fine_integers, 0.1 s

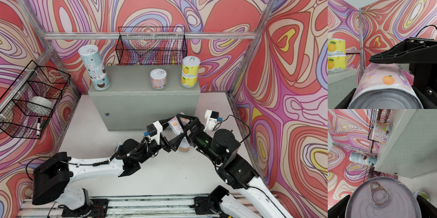R 227 -136 365, 78 62 -8, 11 -26 -96, 92. L 213 -118 361, 45 -80 39, -87 -49 0, 74. Camera -119 -64 880, 63 -1 -78, -2 -100 -1
22736,-13557,36499,-16430,5340,-8885,9235,21346,-11827,36053,11947,-7017,18058,7450

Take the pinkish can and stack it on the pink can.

22936,-13626,36908,-16044,5534,-8964,9320,21347,-11821,36060,11965,-7032,18050,5841
